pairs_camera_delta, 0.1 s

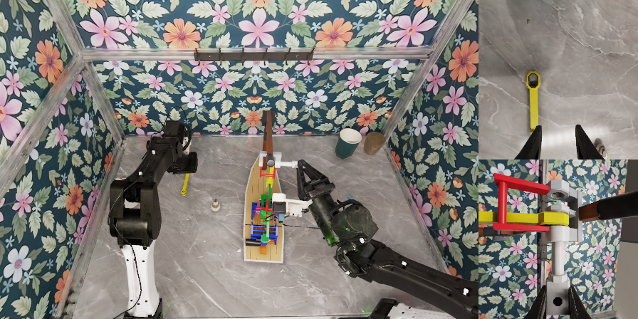R 157 20 698, -37 -84 38, -3 -40 -92, 21. L -179 33 1017, 18 28 94, 98 -7 -16, 35. Camera 900, 0 -63 -78

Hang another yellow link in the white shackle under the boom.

R: position x=+0 y=+0 z=+0 grip=-11 | L: position x=-13 y=+22 z=+12 rotation rx=-8.3 ry=-3.6 rz=+3.0 grip=+1
